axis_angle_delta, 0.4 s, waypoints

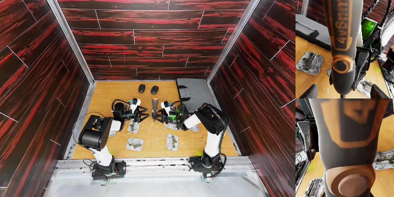R 293 2 122, 13 99 -6, 92 -15 -38, 40. L 299 59 158, 12 -99 -6, -91 -14 39, 63. Camera -109 90 862, 60 -5 -80, -7 -100 1

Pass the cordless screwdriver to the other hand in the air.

right position: -0.1 0.0 -0.4; rotation: -0.48 0.86 0.17 1.1; gripper: 0.0
left position: 0.2 0.0 -0.2; rotation: -0.70 0.18 0.69 0.3; gripper: 6.4
